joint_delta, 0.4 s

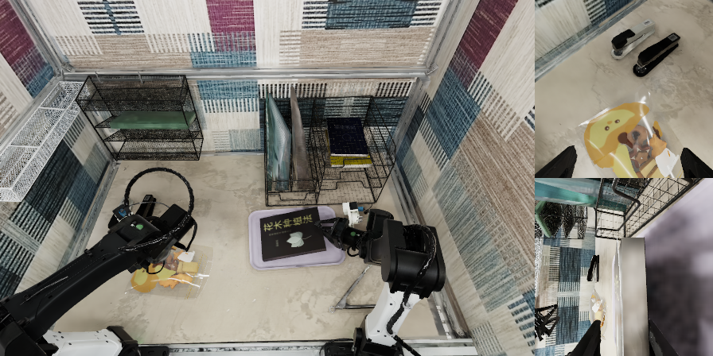R joints -12 104 32 32 -64 42, 355 -232 70, 52 80 -29, -1 -34 -94, 37. L joints -36 74 62 -71 -44 -80, 250 268 195, 47 51 -72, 73 -69 -1, 85. Camera -123 -68 909, 63 0 -77, -2 -100 -2

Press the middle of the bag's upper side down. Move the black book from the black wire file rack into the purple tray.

R506448547267648293507 L500500500500500500501
